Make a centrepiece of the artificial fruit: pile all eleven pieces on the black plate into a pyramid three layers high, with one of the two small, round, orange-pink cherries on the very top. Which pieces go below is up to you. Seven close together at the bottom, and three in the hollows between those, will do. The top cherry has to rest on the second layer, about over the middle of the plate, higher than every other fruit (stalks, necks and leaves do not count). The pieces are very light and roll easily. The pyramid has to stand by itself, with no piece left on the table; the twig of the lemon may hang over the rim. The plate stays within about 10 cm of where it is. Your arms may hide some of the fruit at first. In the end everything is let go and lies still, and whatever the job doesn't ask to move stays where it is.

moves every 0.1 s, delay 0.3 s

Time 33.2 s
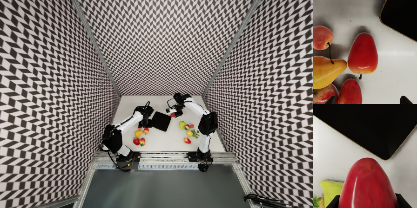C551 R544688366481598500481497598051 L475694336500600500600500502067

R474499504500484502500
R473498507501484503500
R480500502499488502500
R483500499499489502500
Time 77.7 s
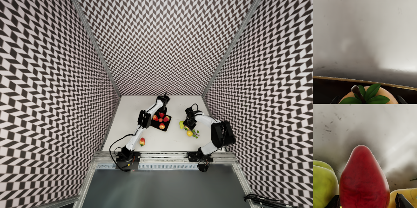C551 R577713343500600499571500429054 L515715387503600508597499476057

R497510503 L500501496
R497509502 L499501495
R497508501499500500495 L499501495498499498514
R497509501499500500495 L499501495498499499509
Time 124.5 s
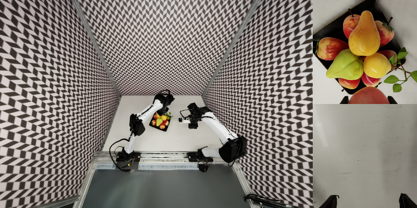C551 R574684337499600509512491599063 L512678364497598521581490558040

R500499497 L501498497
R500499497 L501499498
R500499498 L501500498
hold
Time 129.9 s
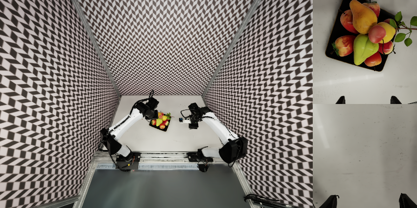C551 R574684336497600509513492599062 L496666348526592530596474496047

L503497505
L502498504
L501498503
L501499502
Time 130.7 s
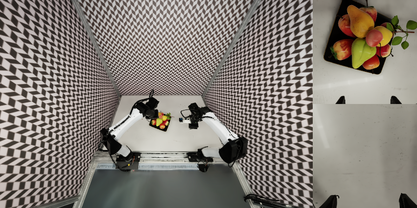C551 R574684336497600509513492599062 L497666350527591532596473495047

hold
hold
hold
hold
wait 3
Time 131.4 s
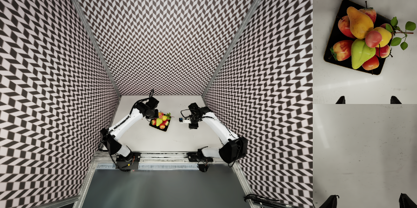C551 R574684336498600509513492599062 L497665350527590533596473495047

hold
hold
hold
hold
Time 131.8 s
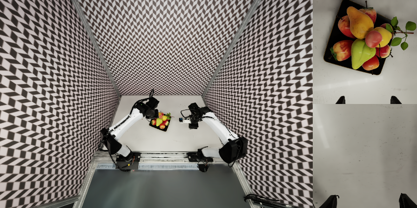C551 R574684336498600509513492599062 L497665350527591533596473495047

done
